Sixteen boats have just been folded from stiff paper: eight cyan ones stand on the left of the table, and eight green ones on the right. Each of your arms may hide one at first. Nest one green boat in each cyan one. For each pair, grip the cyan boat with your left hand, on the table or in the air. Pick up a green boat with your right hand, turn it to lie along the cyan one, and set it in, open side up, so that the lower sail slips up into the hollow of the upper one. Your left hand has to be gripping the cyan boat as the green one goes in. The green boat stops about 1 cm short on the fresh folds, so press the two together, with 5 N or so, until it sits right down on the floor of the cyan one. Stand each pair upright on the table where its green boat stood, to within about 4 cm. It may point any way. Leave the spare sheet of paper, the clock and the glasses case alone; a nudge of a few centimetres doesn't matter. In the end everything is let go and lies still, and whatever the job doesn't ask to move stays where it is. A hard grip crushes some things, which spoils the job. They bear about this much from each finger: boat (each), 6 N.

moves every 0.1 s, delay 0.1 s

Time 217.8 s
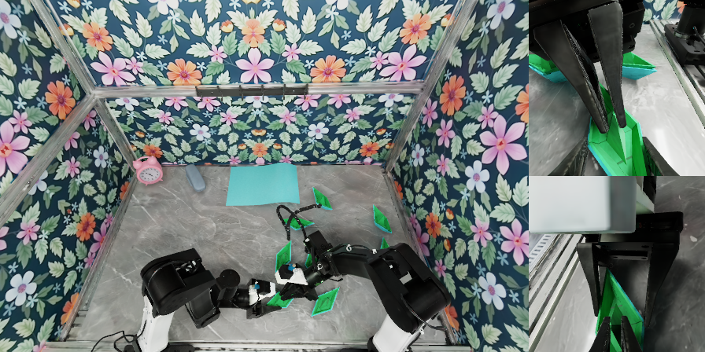C548 R505712315422553467476522594009 L504717315594534505506500400049

hold
hold
hold
hold
R501492500500500499540 L498499500500500500520
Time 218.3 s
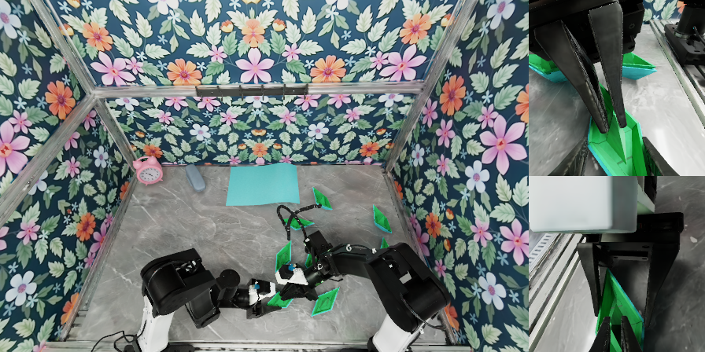C548 R505712315422553467475522594009 L504717315594534505506500400049

R501482500500501499540 L497499500500500500520
R501470502501501500529 L487487500502500497511
R501459505503501501508 L480471504505500493500
R506452511503503502505 L481457505506500493500
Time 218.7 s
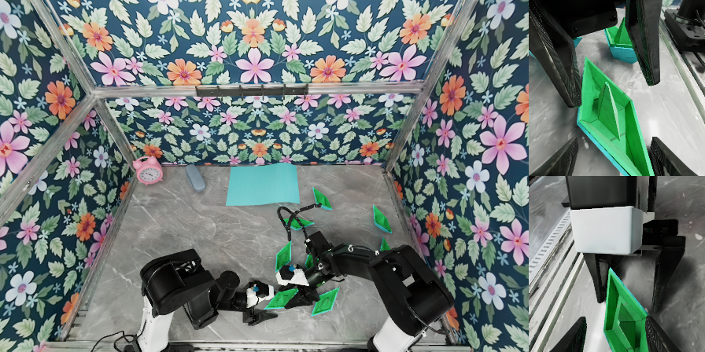C548 R506709313423554466476524594053 L499721312591541503506495400068

R513451514502505501500 L493444506507502491500
R524459516501507501500 L503434507510504489500
R530466515501508501500 L501433506509504490500
R531476513500507501500 L492442505508503492500
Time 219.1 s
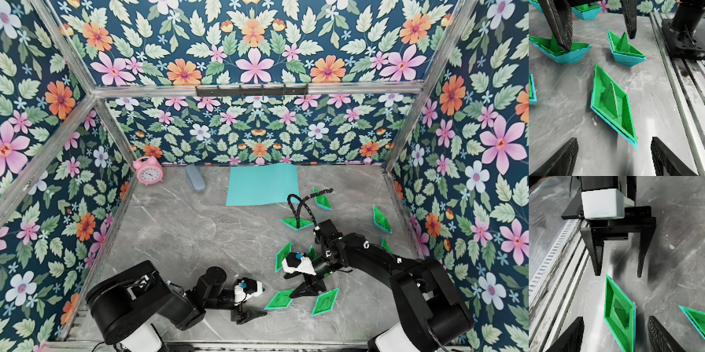C548 R511698319420554473483523596056 L492711312591541505509494401068

R527481511501505502500 L488450504507503493500
R519483508502503502500 L489459504507504493500
R513485506503502503500 L490467503507505493500
R509487505502501503500 L493470503508505492500
